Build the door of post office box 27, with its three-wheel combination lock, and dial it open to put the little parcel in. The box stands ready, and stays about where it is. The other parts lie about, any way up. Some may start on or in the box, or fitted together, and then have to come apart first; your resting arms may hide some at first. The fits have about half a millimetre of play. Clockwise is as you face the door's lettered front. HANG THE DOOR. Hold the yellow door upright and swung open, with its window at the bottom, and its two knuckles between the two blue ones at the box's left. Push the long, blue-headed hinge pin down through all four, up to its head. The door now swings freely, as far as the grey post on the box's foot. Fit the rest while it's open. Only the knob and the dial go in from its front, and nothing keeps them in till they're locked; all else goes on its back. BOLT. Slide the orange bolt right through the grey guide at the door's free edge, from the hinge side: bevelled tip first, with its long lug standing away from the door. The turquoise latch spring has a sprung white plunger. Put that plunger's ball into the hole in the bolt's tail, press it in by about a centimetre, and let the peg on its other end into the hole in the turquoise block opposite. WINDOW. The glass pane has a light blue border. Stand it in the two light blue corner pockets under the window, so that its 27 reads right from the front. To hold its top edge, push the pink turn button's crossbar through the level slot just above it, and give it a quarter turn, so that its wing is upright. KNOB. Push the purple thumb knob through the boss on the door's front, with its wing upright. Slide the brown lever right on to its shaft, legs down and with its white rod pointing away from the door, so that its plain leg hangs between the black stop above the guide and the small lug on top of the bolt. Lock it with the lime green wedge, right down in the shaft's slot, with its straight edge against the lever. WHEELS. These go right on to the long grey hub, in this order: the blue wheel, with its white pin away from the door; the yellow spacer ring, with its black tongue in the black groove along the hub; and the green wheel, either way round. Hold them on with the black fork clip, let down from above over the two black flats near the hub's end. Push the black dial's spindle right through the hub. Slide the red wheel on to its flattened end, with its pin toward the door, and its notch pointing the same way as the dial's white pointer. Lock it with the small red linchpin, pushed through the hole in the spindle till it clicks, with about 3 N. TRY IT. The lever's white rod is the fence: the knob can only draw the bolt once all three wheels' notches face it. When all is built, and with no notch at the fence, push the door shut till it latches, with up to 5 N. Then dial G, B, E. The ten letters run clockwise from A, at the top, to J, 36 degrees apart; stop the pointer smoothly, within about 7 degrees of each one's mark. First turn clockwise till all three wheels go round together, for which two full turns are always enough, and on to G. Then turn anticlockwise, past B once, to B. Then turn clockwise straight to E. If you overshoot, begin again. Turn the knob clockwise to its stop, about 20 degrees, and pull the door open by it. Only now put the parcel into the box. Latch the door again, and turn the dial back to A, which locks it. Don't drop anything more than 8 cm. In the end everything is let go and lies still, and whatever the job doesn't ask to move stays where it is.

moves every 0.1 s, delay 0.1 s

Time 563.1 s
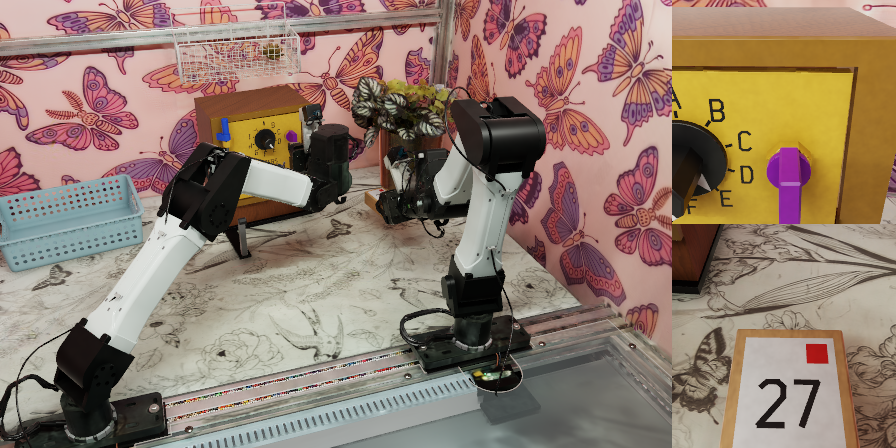C531 R527655534459545579589500546047 L480626547458500591591500542037

L500497500
L500498500
L500498500
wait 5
L497499503
L494499506
L493499510
L493500512
L491502515
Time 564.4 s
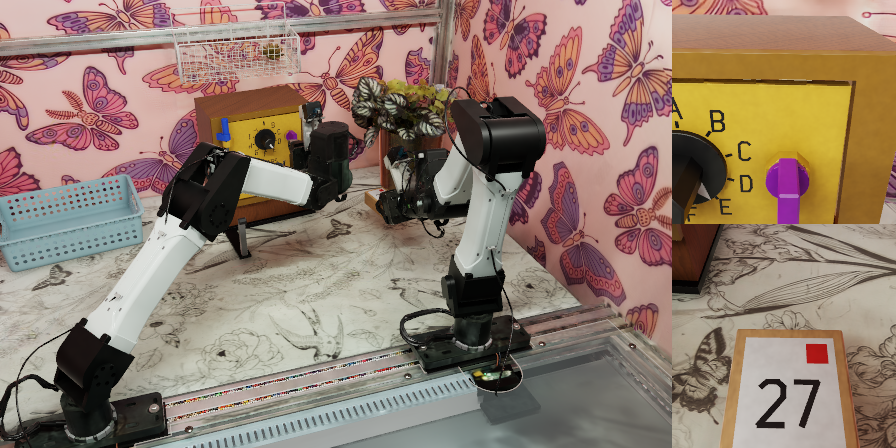C531 R527655534459545579589500546047 L481624547458499591591498542037

L490510517498501503500
L492515514496501504500
L494517513496501504500
L496515512496502504500
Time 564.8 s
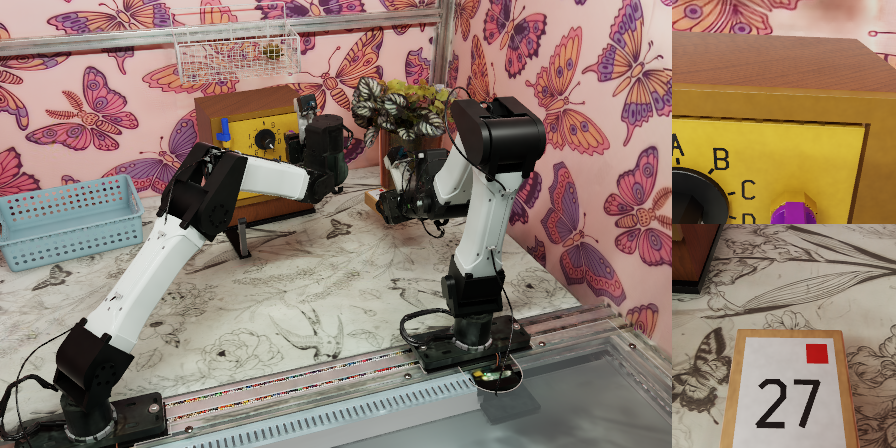C531 R527655534459545579589500546047 L478622550457497590590496542037

L496512513497502503500
L494512513496501503500
L493512513496501503500
L495514511496501503500
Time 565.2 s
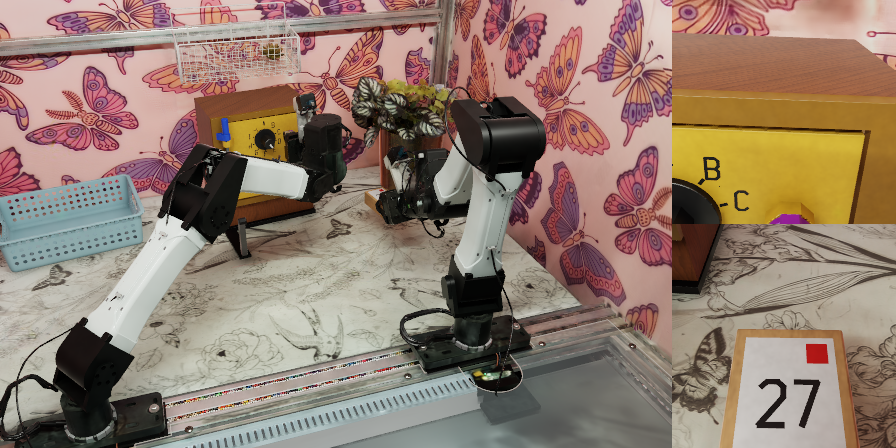C531 R527655534459545579589500546047 L477621553458497591591496542037

L496515508496501503500
L498516507496501503500
L498515506496501503500
L498514505496501503500
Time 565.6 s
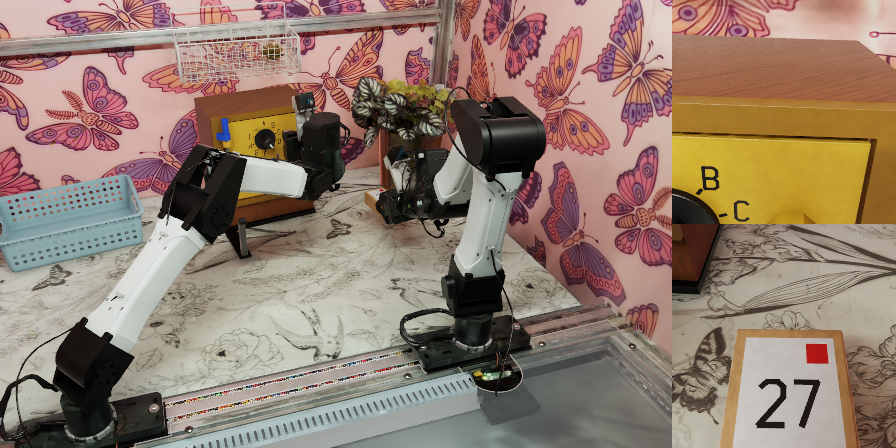C531 R527655534459545579589500546047 L477621553458497591591497542037

L498513505497501503500
L498512505497501502500
L498510504498501502500
L499505502
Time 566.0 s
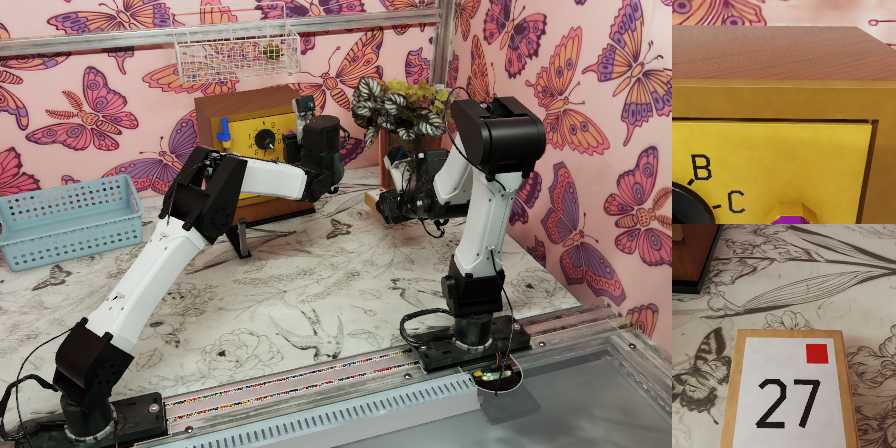C531 R527655534459545579589500546047 L477624554459498591591499541037

hold
hold
hold
hold
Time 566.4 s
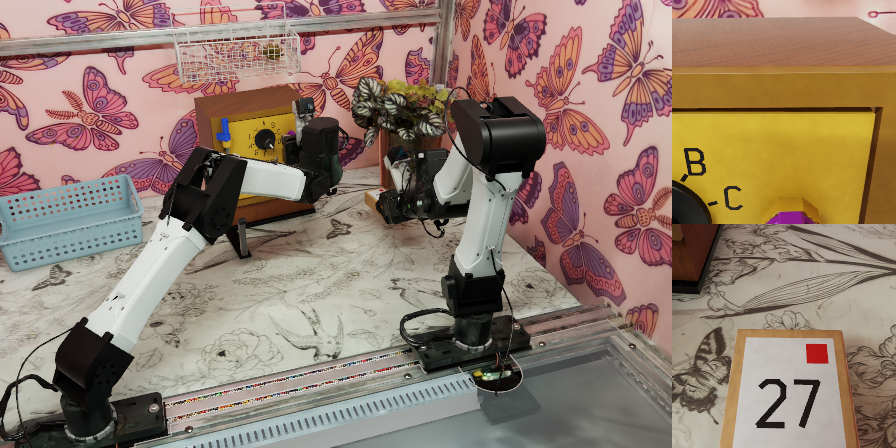C531 R527655534459545579589500546047 L476625555459499591591501541037

hold
hold
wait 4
L500498499
L500498499
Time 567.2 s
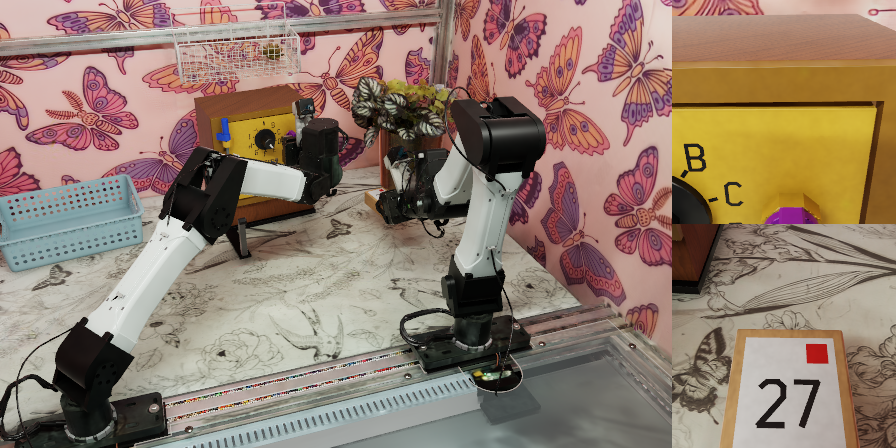C531 R527655534459545579589500546047 L476626555459499591591501541037

L499498499
L499497500
L499497500
L500496500
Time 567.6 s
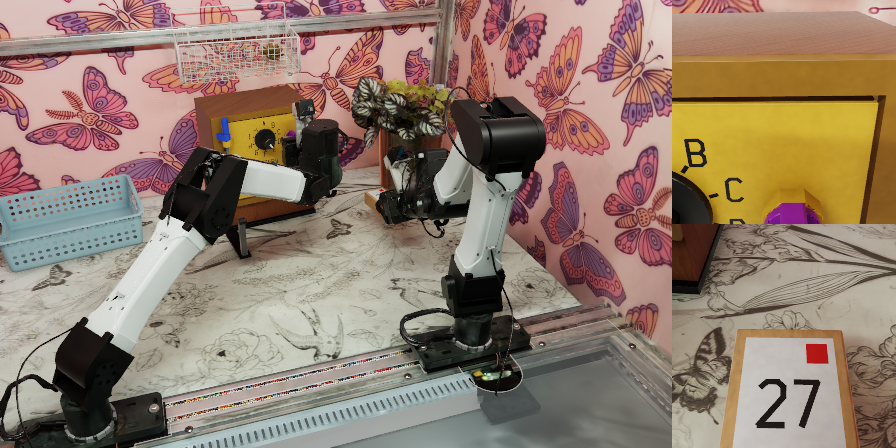C531 R527655534459545579589500546047 L476626555459499591591501541037

L500496499
L500496500
L499496500500499500463
L499496500500499500463
L500497500500500500484
L500496500500499499493
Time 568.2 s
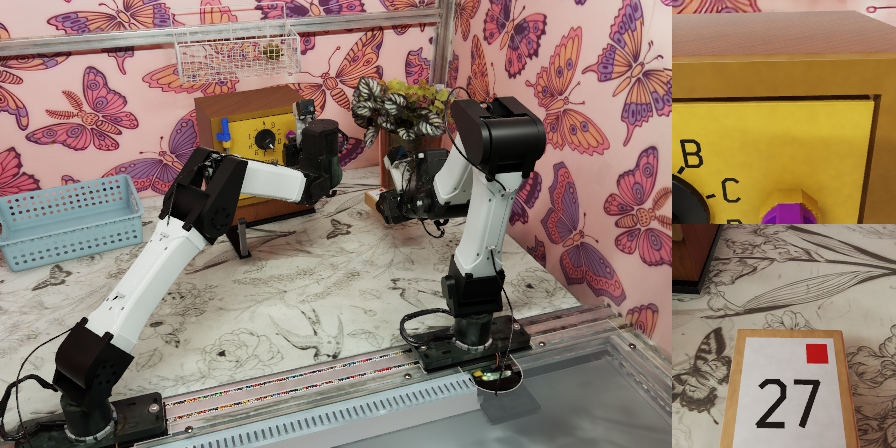C531 R527655534459545579589500546047 L477626555460499592592502540008

L500496500500499499493
L499497500500499499493
L499497500
L499497500
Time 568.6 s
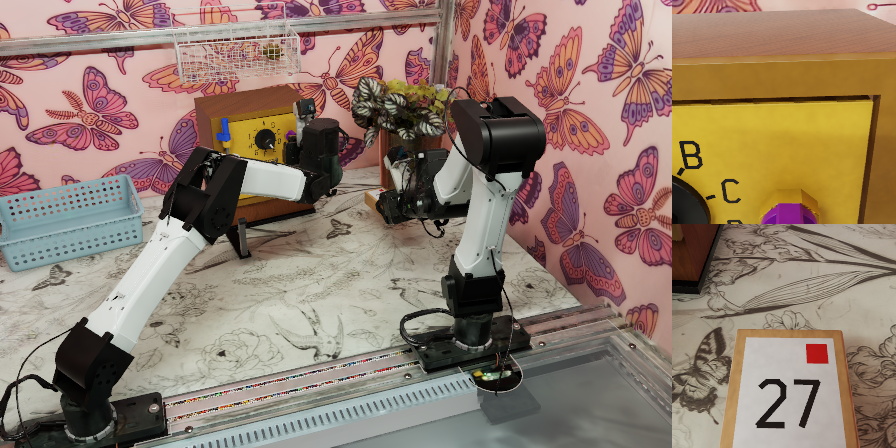C531 R527655534459545579589500546047 L477626555459500591591503541008

L500497499
L499497499
L499497500
L499497500
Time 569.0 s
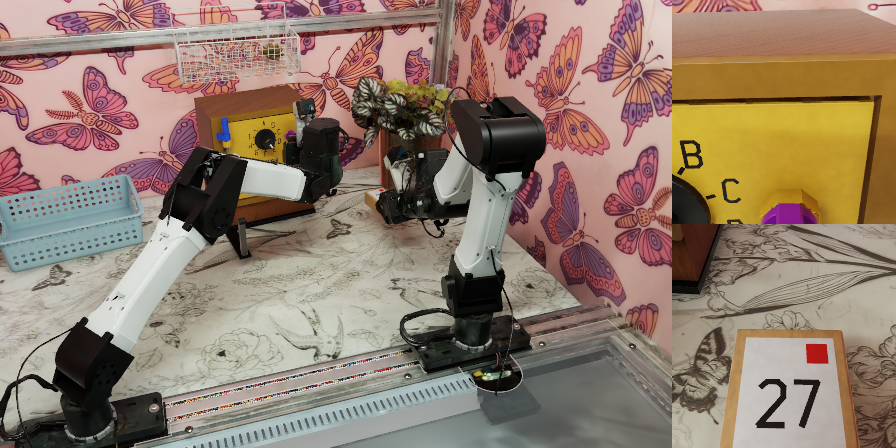C531 R527655534459545579589500546047 L477626555459500591591502541008

L499497500
L500497499
L500497500
L499497500
L499497500
L500497500
L500497499
L499497500
L499497500
L499497500
L500497499
L500497500
L500497500
L499498500
L500498500
L500498500
L500498500
L500498500
L500498500
L500498500500500503492
L499498500498500506492
L499498500496500510492
L500499500495500513492
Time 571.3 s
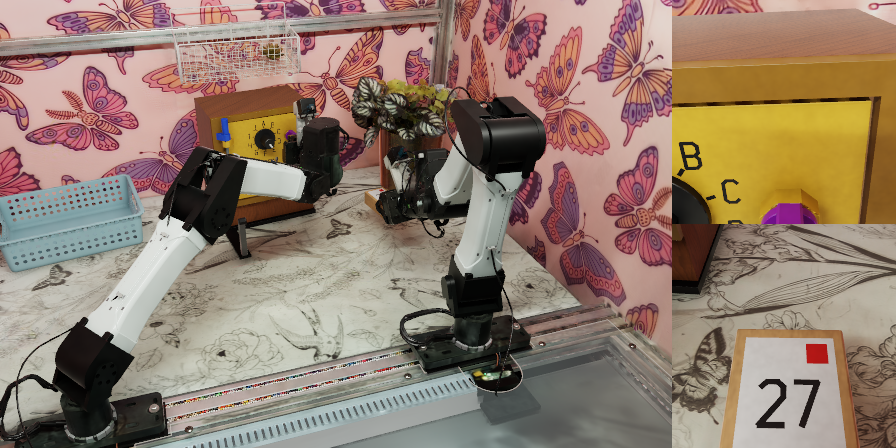C531 R527655534459545579589500546047 L476626555459500591591506541009

L500498499493500516492
L500498499493500517492
L500499499492500519492
L500499500491500520492
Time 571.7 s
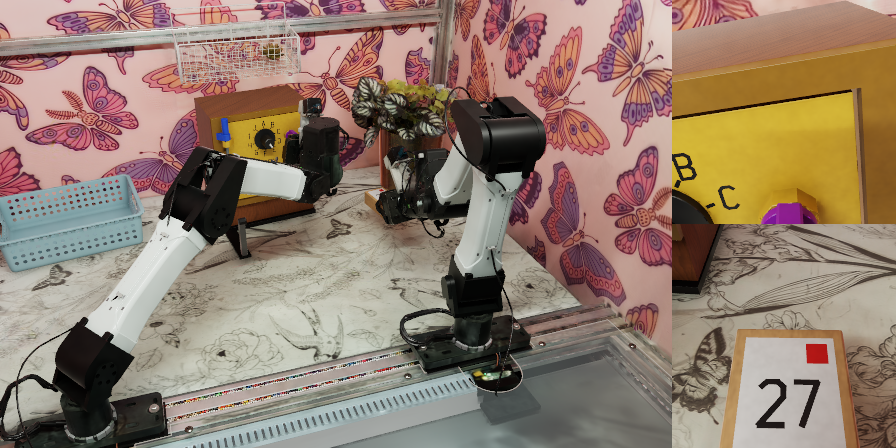C531 R527655534459545579589500546047 L476626555459500591590519540009

L500499500492500518492
L500499500493501516492
L500499499495501512492
L500499499496501509492
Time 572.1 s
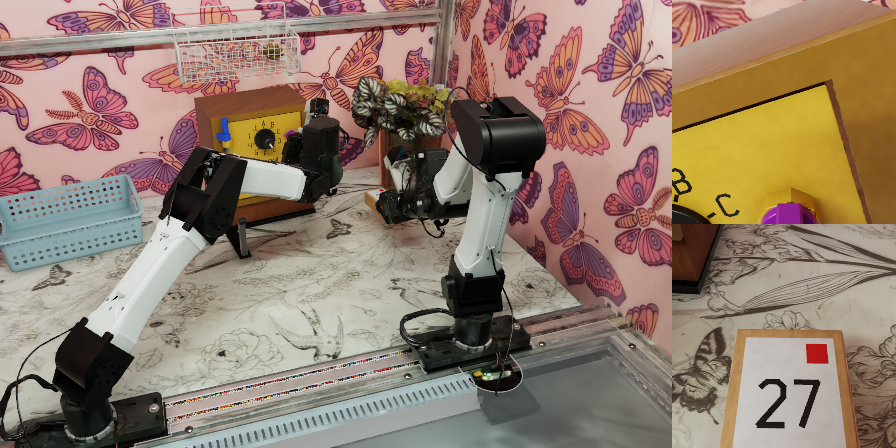C531 R527655534459545579589500546047 L476626555459500591585535539009

L501499499498501506492
L501499499499501504492
L500499499499501503492
hold
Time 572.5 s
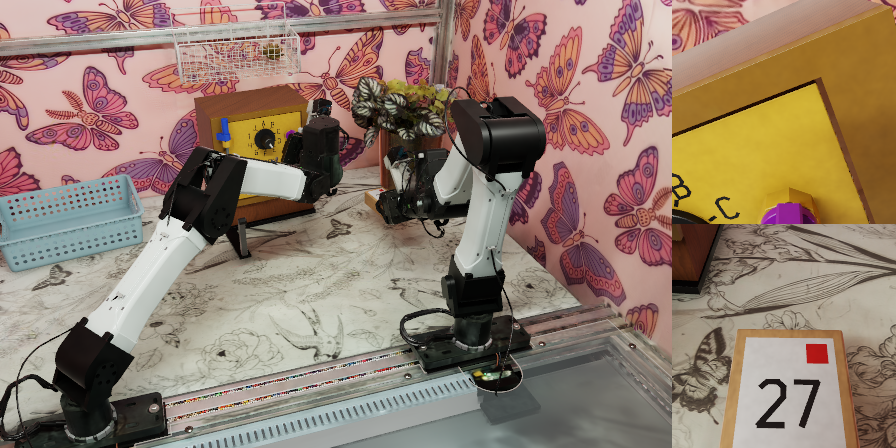C531 R527655534459545579589500546047 L476626555459500591584538538009

hold
hold
hold
hold
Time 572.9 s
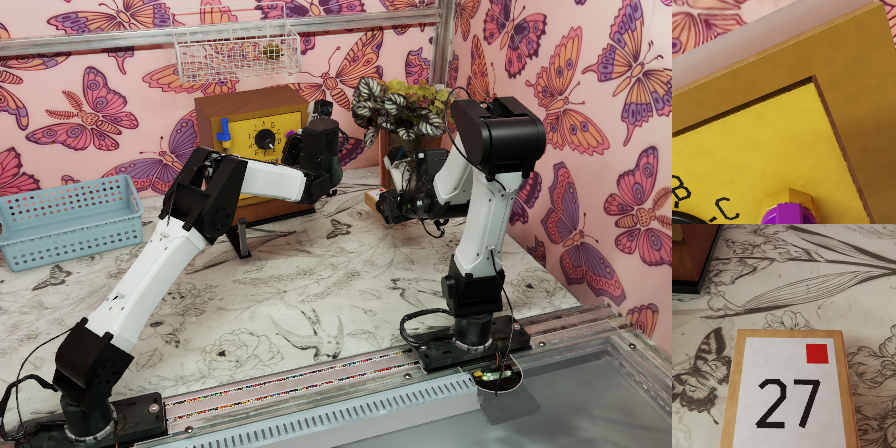C531 R527655534459545579589500546047 L476626555459499591584540538009

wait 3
L500498500499500501492
L500498500498500503492
L503498497498502503492
L506499495498504503492
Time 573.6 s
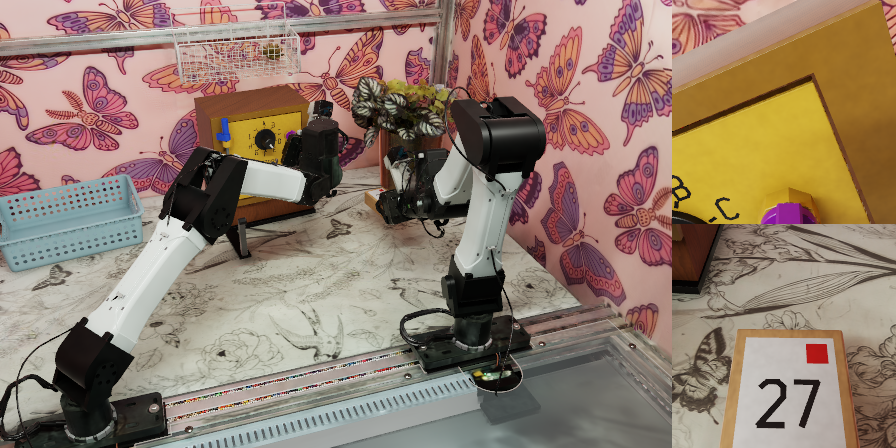C531 R527655534459545579589500546047 L476626555460499592584540537009

L506499492499507502492
L504499491499507502492
L503498493500506501492
L503499494500505501492
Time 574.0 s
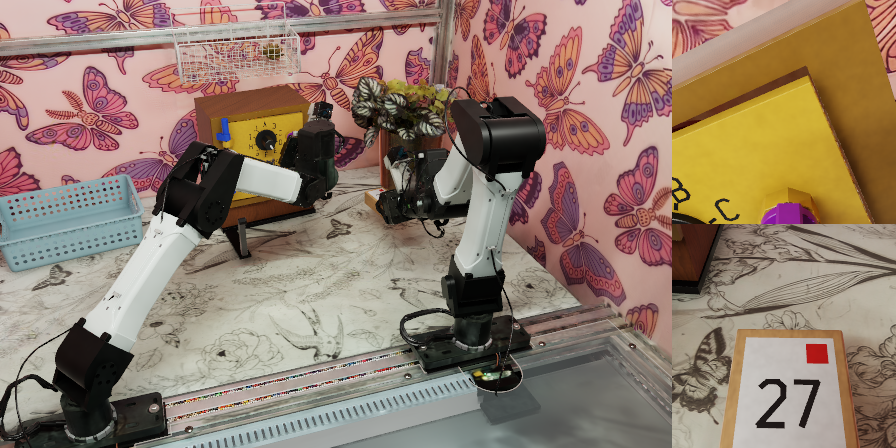C531 R527655534459545579589500546047 L477626553466500594586541531009

L503499493500505501492
L503499493500505501492
L503499493500505501492
L502499494500505501492
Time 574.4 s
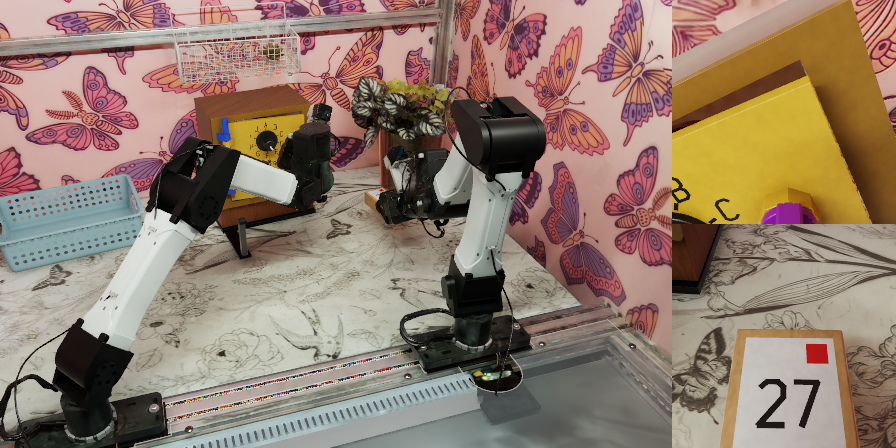C531 R527655534459545579589500546047 L478626551471500596587541526009

L502499495500503501492
L501499497
L501499499
hold
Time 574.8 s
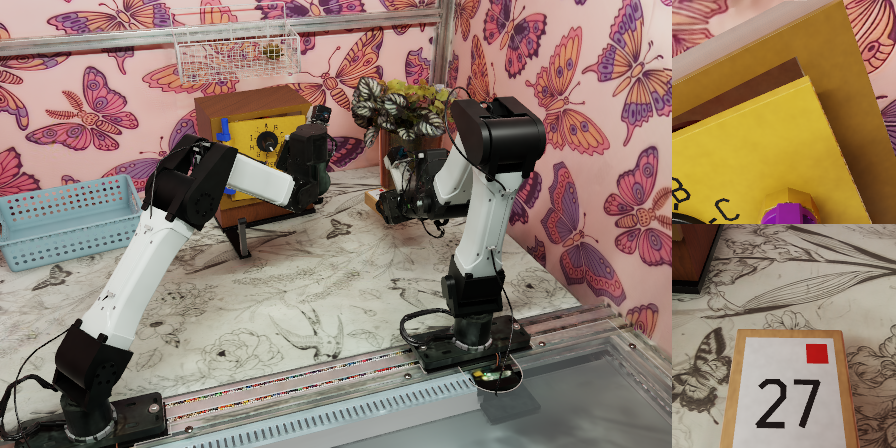C531 R527655534459545579589500546047 L478626549475500597588542523009

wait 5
L499499498500502501492
L498499497500503501492
L499499491500508501492
L499500487500512501492
L499500481500517501492
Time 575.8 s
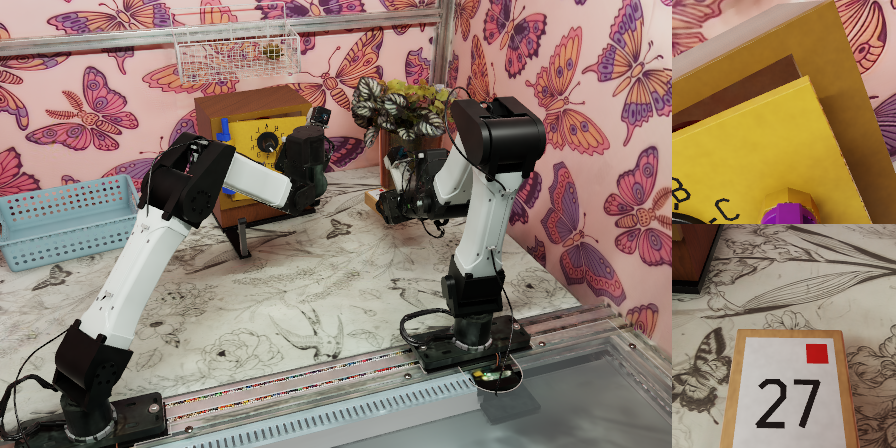C531 R527655534459545579589500546047 L478626547480500598589542518008

L499501477501520501492
L499501475501523501492
L498501475501524501492
L496502475501524501492
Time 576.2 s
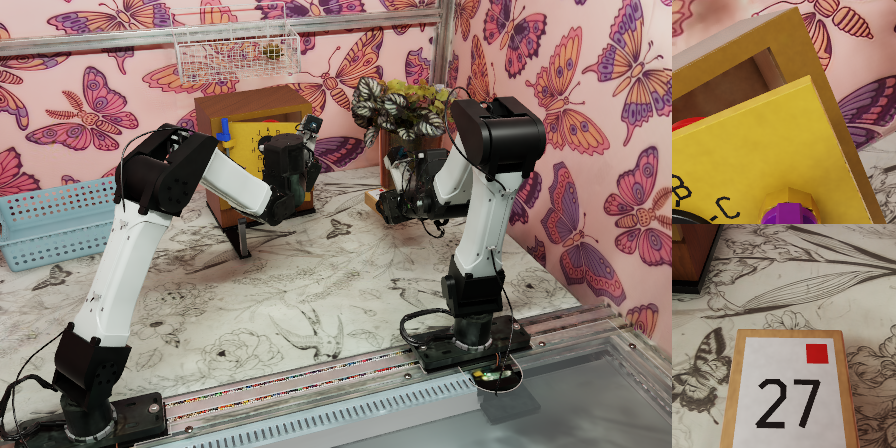C531 R527655534459545579589500546047 L479626539503500600591542498008

L494502475501524501492
L492502475501525501493
L491502476501525502492
L489502476501525502492
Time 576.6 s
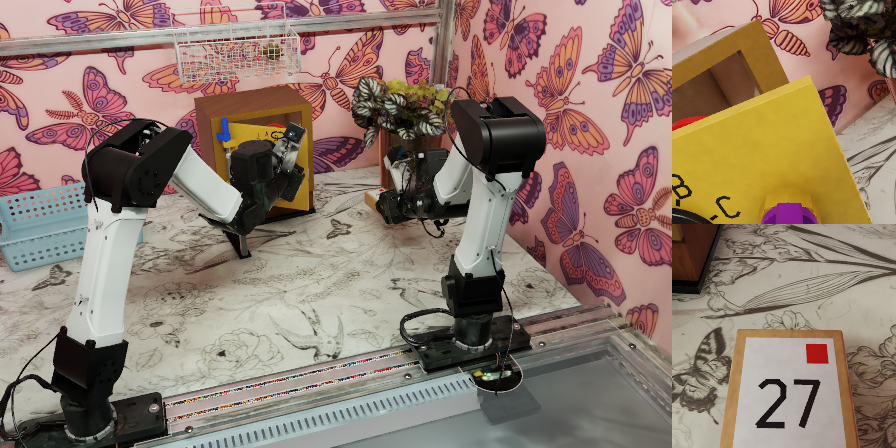C531 R527655534459545579589500546047 L477626529528500596587541474008

L487502476501525502492
L485502477501526501493
L484502477501526501492
R493498501500498501490 L482502478502526501493
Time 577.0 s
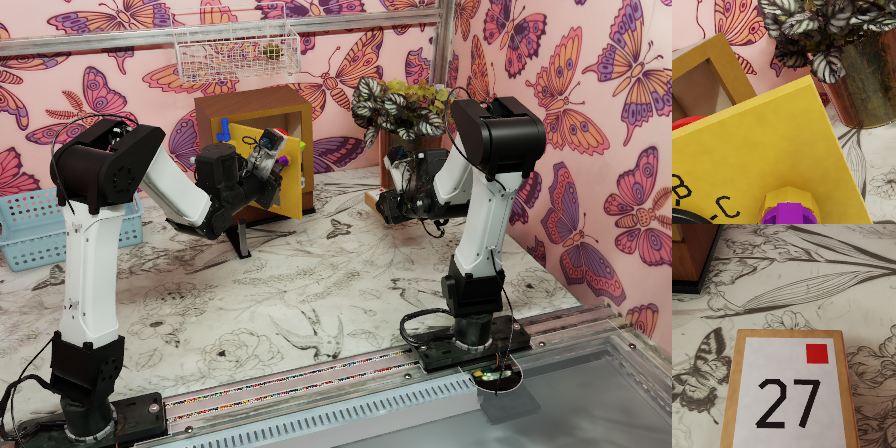C531 R527655534459545579589500546047 L473626522551501586578541453008

R486496501500496501490 L481502478502527501493
R472493502501493502490 L480503480502526501492
R461490504501490502490 L479502481501525500493
R465491504501492502490 L483502485501520500492
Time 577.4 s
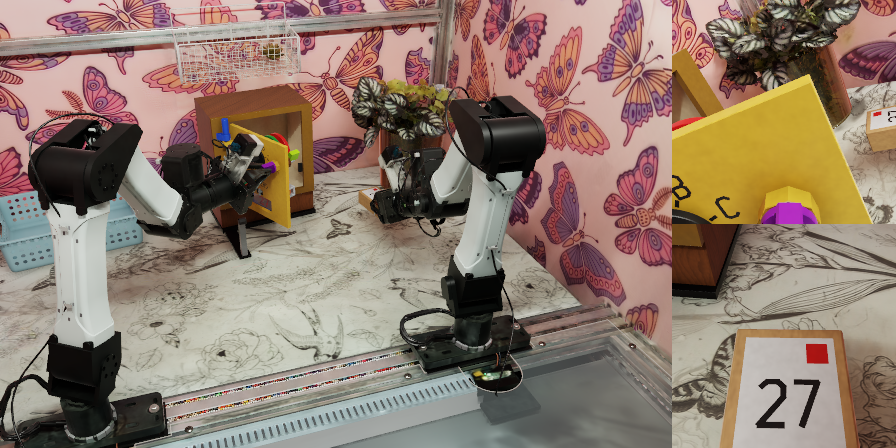C531 R523654534455545578587500550047 L467626515571501570563542435008

R465490505501493503490 L484502487501518500492
R464491504501492503490 L484502489501517500492
R458490504501491503490 L483502489501518500492
R469490504501494503490 L487502492501515500493
